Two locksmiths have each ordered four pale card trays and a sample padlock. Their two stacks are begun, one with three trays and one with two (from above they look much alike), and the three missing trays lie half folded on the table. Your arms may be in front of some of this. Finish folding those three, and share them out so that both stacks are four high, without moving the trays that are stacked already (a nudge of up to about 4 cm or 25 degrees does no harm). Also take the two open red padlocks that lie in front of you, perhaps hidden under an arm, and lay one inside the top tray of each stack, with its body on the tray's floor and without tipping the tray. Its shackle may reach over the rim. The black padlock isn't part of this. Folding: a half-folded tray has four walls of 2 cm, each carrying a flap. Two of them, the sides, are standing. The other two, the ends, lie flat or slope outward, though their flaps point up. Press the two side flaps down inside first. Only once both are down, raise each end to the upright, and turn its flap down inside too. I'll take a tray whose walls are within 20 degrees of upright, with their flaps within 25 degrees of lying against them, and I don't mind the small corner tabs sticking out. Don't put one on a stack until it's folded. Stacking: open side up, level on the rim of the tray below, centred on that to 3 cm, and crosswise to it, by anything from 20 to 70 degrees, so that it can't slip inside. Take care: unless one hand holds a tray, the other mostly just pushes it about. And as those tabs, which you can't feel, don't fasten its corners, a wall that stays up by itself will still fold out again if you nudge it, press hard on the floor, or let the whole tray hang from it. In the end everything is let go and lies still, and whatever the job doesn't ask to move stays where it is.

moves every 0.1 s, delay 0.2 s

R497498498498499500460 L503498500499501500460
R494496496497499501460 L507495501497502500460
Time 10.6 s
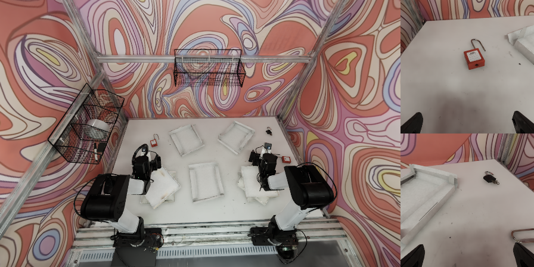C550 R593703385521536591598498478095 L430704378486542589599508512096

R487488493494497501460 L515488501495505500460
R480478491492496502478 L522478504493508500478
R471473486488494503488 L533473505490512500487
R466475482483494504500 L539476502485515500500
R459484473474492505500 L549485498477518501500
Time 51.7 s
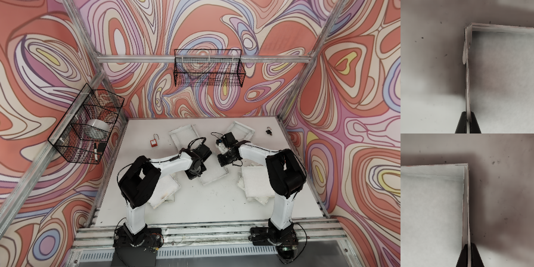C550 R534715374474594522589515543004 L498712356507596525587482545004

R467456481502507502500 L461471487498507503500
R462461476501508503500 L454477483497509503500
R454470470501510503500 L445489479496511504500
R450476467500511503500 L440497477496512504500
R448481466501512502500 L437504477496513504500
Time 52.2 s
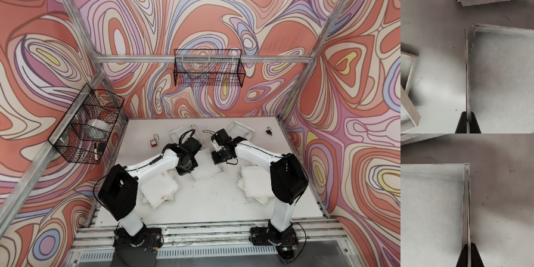C550 R521703368476593526592514537004 L485697353510596527590479538004

R447486466501513502500 L437507478497514504500
R448495467500513501500 L440509479497514503500
R450504467499514499500 L442511479496514503500
R453509469499513498500 L446513480496514502500
R457510470499513498500 L449514481496514502500
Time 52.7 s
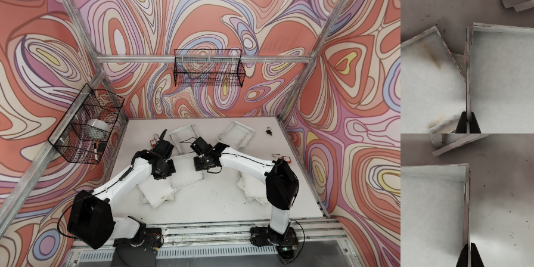C550 R500696356476592531595516525004 L462696346512596526595481526004

R461510472499513498500 L455516483497514502500
R465511474500512498500 L458516484497513501500
R470513476500511498500 L464517486497512501500
R475514479500510498500 L469516487497511500500
R481513483500509497500 L476516489498510500500
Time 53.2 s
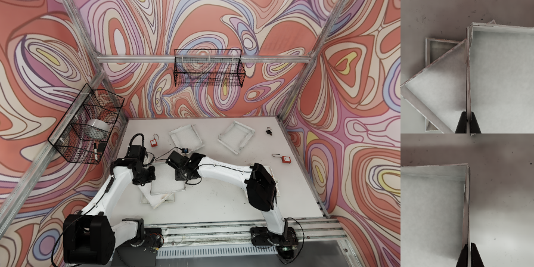C550 R480699345480592533598517513004 L441699340514596524597482514004

R485512486500507497500 L480515490498508500500
R492512491500506496500 L486514493498507500500
R496512495501505497500 L490513495498506500500
R500512498501504497500 L495514497498505499500
R502512499501503497500 L497515498498504499500
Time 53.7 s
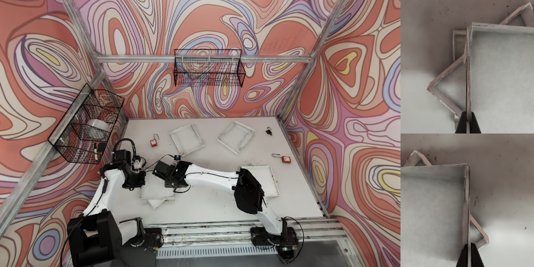C550 R471703338482592534598517505004 L431702336515596522598483507004

R503512501501502497500 L498515499498503500500
R503513502501501497500 L498515499
R503512503501501497500 L498514499
R503513502501501497500 L499514499
R503513502501500497500 L499513499497501500500
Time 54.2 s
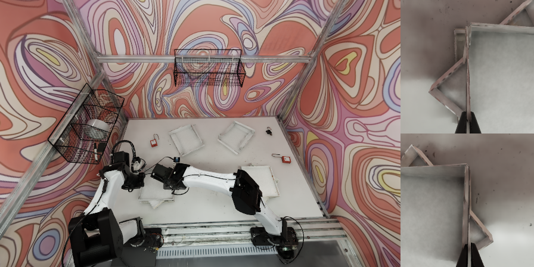C550 R470705337483593534599517503004 L430705336516596522598483504004

R503512502 L499512498497501499500
R503511502 L499510498497501499500
R503511502 L499510498497501499500
R504511502501500497500 L499510498497501499500
R504510501 L500510497497501499500
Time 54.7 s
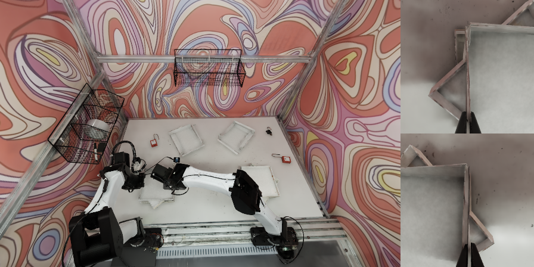C550 R470705337484592534599517502004 L430706336516596523598483504004

R504507501 L500508497497500500500
R503503501 L499505496
R502500502 L498503497
R502499502 L499502497
R502499502 L499502497
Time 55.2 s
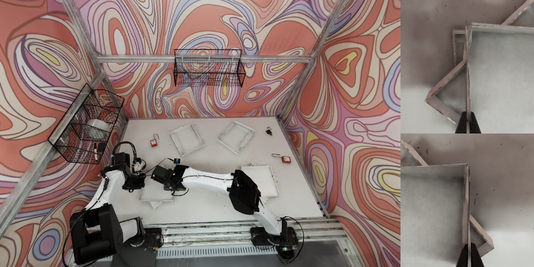C550 R470708337485593534599516502004 L431707337518596522598481503004

R502499502 L499501497
R502499501 L499501497
R502499501 L499501497
R502500501 L499501497
R502500501 L499501497
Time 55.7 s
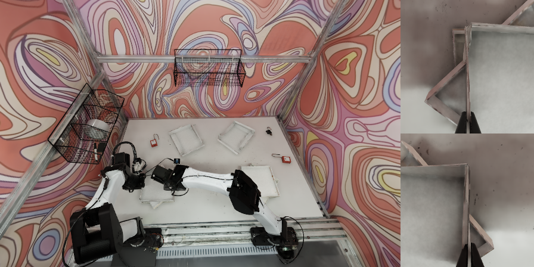C550 R470708337485593534599515502004 L431708337518596521598481503004

R502500501 L499501497
R502500500 L499501497
L499501498
L499501499
R502500500 L499500499
hold
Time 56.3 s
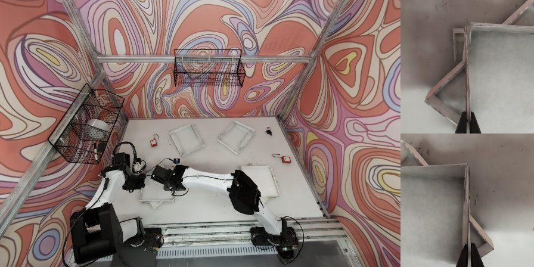C550 R470708337485592535599515503004 L431708336517596521598482503004

hold
hold
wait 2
R501500500500500500521 L499500500500500500521
R501500500500500500521 L499500500500500500521
R499500499499500501514 L501499501501500499514
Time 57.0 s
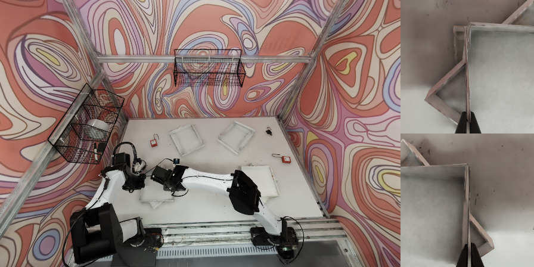C550 R471708337487592536599513503010 L430708335516597519599483504010

R491496499498500505500 L505498504502501496500
R490496499498500506500 L506498504502501496500
R490496499498500506500 L506498504502501496500
R490496498498500505500 L506498504502501496500
R491496498498500505500 L505498504502501497500
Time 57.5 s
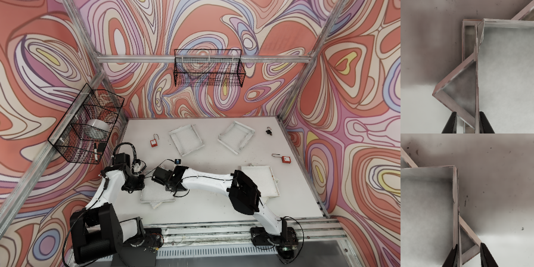C550 R473709338490592537599510503024 L429708335513597518599485505024

R492496498498500504500 L503499504
R493496499499500503500 L501499503
R495496500 L500499503
R497497501 L499499502
L499499502
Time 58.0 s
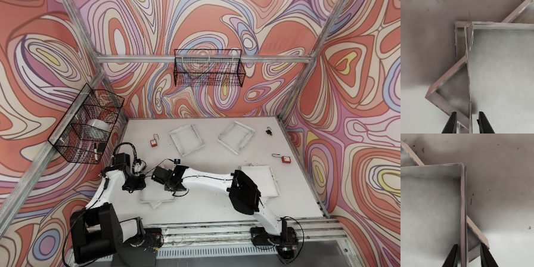C550 R471708337486593535599514503024 L430708335517597519598482504024

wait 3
R501502500
R501502500
R501502500
R501502500
R501502500
R502500500 L499498500
R501498500 L499495500
R502493500 L499490501
R502488500 L500485500
R505483502500499499500 L501478500
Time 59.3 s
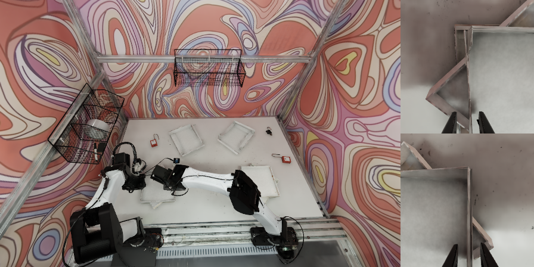C550 R470706338485592535599515503024 L430707336516597520598483503024

R508478503 L502474500499499500500
R518476512500496498500 L507472508499497500500
R525473519501493499500 L512473516499495500500
R536471531502489500500 L519479530499491500500
R544468539503485502500 L521486541499487500500
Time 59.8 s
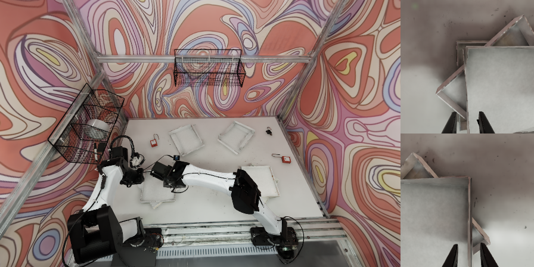C550 R473703341487593535599513504024 L431697342516596524598483503024

R548470548504481505500 L524495556500483501500
R549475554505477506500 L526499569502479502500
R549483557505474506500 L527504579505477502500
R547487557506472506500 L527506583507476502500
R545491555507470506500 L525509581508476503500
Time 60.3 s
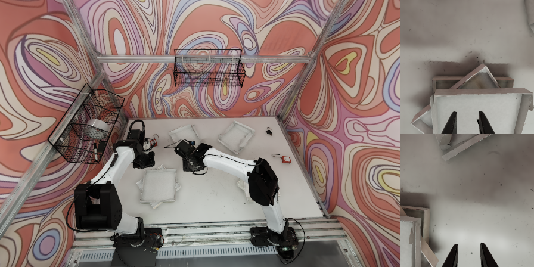C550 R497699362483593532598512516024 L443695364513596524597483515024

R544492554507469506500 L525510579508477503500
R540492550508469506500 L522511570507479503500
R536494548508470506500 L519511563507480502500
R528498543507472506500 L513510547505483502500
R522504539506474505500 L509508536504486502500
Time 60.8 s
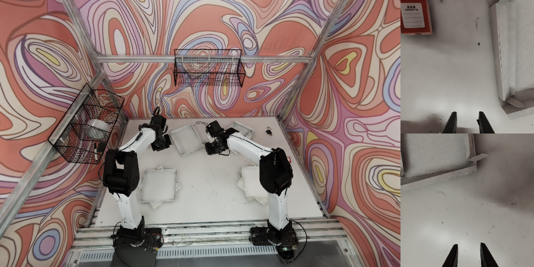C550 R522700386473592529591514539024 L455701394505595532592483535024

R514507526504478504500 L505505523503490503500
R509506517503481503500 L503503515502492503500
R502502508502485503500 L501502506501495503500
R499500504501488503500 L500502502501496503500
R496498499500491503500 L499502500500497503500
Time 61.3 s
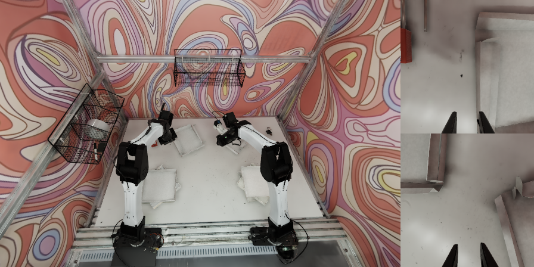C550 R532703400465590527581514556024 L458704405502593536588482544024

R495499497500494503500 L499502500500498502500
R494499495499495503500 L500502499
R494499496499496503500 L500502499
R495499496499496503500 L500502499
R495499496499497503500 L500502499
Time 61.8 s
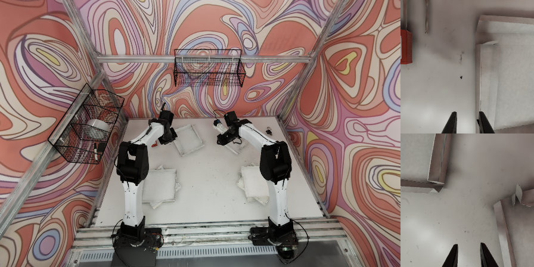C550 R532703400464589526578514560024 L458704405500593536587482545024

R496499497500497502500 L499502500
R497499498 L499502500
L499502500
hold
hold
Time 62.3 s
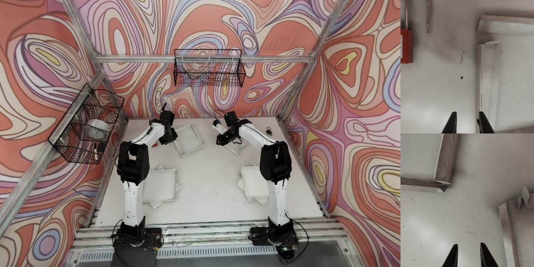C550 R530702399461589525576516563024 L458704405499593536587483546024

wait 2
L501501500
L503503501500500500505
L506508502500500500505
L508513504
L511515506
L512516508
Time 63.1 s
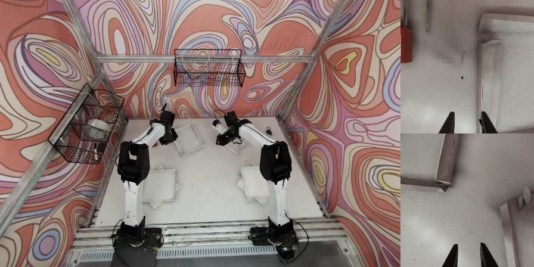C550 R530703399461589524576517563024 L458706405499594535587484546028

L510514508
L509512508
L506509508
L504509506
L503510505
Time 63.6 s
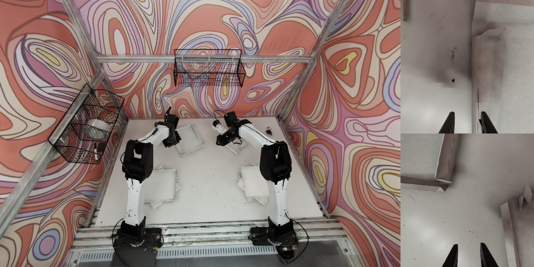C550 R530703399461589524576517563024 L462713406499594534587484546028

L502512503
L501514500
L501516498
L500513498
L500510499
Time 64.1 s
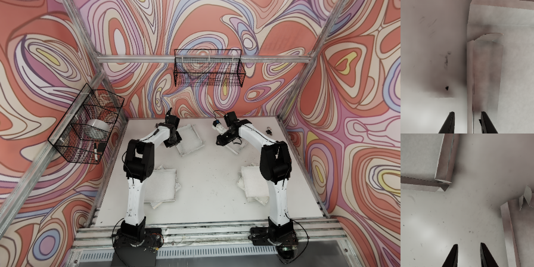C550 R530703399461589524576517563024 L462715407499593536587483546028

L500509498
L500509497
L499508497
L499508496
L499507496
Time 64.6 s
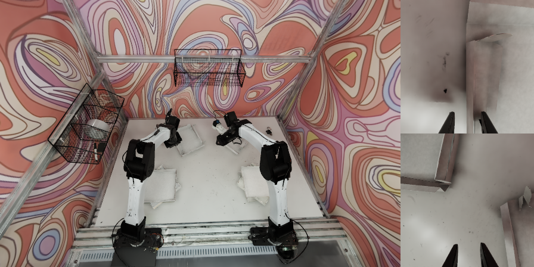C550 R530703399461589524576517563024 L463716408499593537587482546028

L499506496
L500504497
hold
hold
L500497500
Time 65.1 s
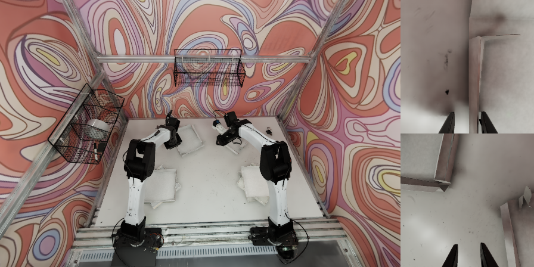C550 R530703399461589524576517563024 L462718407499593536587483546028

L500497500
L500497500
L500497500
L500497500
L500497501
L500497501
L500497501
L500497501
L500497501
L500497501501500500494
L500497501501500500494
L500497501501500500488
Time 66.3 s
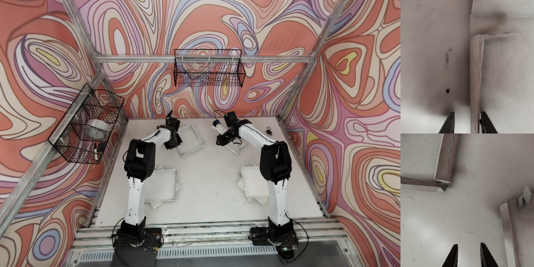C550 R530703399461589524576516563024 L462719407499594535587484546026

L500497501501500500488
L500497501501500500490
L500497501501500500493
L500497501501500500494
L501497501501500500495
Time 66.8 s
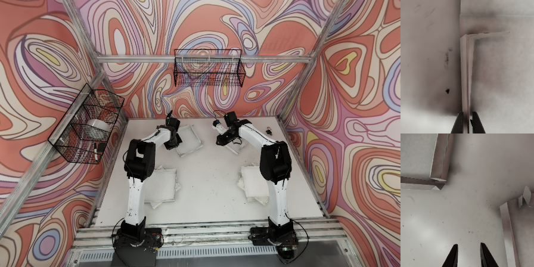C550 R530703399461589524576516563024 L462719407498594535587484546006

L501497501
L501497501
L501498501
L501498501501500500504
L501498501
L501498501
L500498501
L500498501
L500498501
L500498501
hold
R500501500500500500494 L501499500
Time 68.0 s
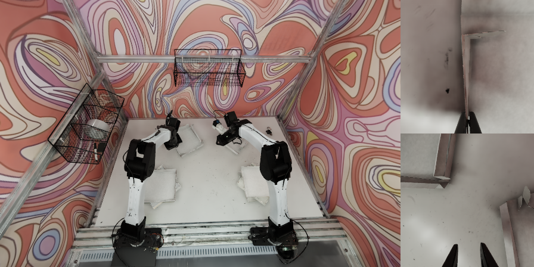C550 R530703399461589525576516563024 L462718407498593536587484546005

R500501500500500500494 L501499498
R500500500500500500488 L505498493
R500500500500500500490 L509496488499499500500
R500499501500500500492 L517495480499497500500
R500500501500500500495 L522495474500495500500
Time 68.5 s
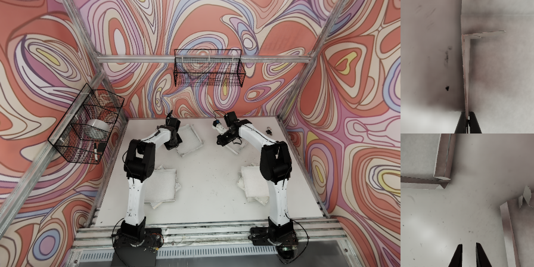C550 R531703399461589524576516563009 L464718405498593536587484546005

R500500500500500500495 L527497464499493500500
L530499460500492500500
L532500458500490500500
L533501457500489500500
R499502500500500500504 L531503458500488500500
